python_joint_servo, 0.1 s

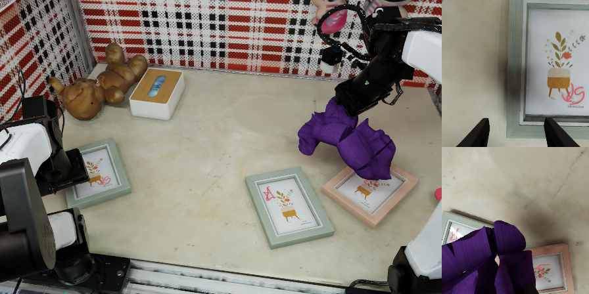R joints 13 91 81 -58 -13 -28, 351 -190 187, 30 30 -91, 68 -74 -2, 13. L joints 26 49 25 -44 -2 -9, 171 392 61, 32 20 -93, 56 -83 1, 52. Camera -307 -22 694, 71 10 -70, 14 -99 0
right.servo_j([0.230, 1.589, 1.415, -1.016, -0.227, -0.483])
right.gripper.move(0.013)
left.servo_j([0.451, 0.863, 0.441, -0.762, -0.037, -0.148])
left.gripper.move(0.052)

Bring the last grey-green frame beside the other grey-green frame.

right.gripper.move(0.000)
left.servo_j([0.459, 0.832, 0.446, -0.712, -0.050, -0.106])
